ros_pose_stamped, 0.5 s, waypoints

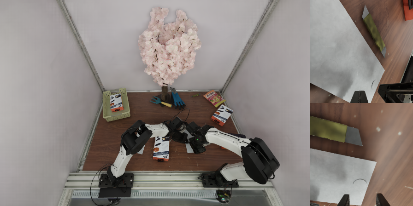R 175 -189 37, -2 -1 -100, -95 -31 2, 35. L 229 -148 32, -18 -71 -68, -47 -55 70, 1. Camera -120 59 887, 64 2 -77, 0 -100 -2
right_pose: {position: {x: 0.1748, y: -0.1886, z: 0.0367}, orientation: {x: 0.808, y: -0.589, z: -0.004, w: 0.011}}
right_gripper: {position: 0.0347}
left_pose: {position: {x: 0.2293, y: -0.1477, z: 0.0318}, orientation: {x: 0.879, y: -0.258, z: 0.015, w: 0.400}}
left_gripper: {position: 0.0014}

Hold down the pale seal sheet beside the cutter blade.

right_pose: {position: {x: 0.1794, y: -0.1860, z: 0.0228}, orientation: {x: 0.808, y: -0.589, z: -0.003, w: 0.008}}
left_pose: {position: {x: 0.2295, y: -0.1461, z: 0.0228}, orientation: {x: 0.882, y: -0.257, z: 0.013, w: 0.395}}
left_gripper: {position: 0.0010}
